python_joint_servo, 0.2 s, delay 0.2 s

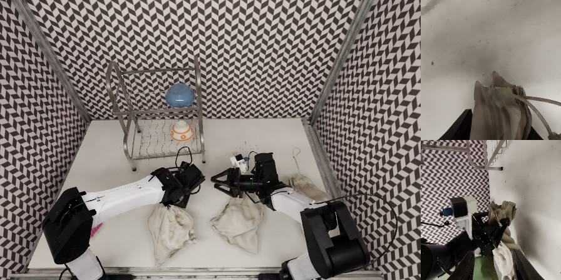R joints 16 86 37 18 -61 62, 291 -71 158, 17 95 -26, -5 -25 -97, 45. L joints -51 100 72 -52 -26 -31, 278 82 94, 43 16 -89, -23 -93 -27, 43. Camera -112 -52 889, 63 0 -78, -1 -100 -1
right.servo_j([0.272, 1.492, 0.647, 0.316, -1.069, 1.090])
right.gripper.move(0.045)
left.servo_j([-0.892, 1.745, 1.250, -0.905, -0.457, -0.547])
left.gripper.move(0.043)

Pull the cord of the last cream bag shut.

right.servo_j([0.272, 1.492, 0.647, 0.313, -1.069, 1.089])
left.servo_j([-0.893, 1.746, 1.263, -0.920, -0.458, -0.555])
left.gripper.move(0.041)
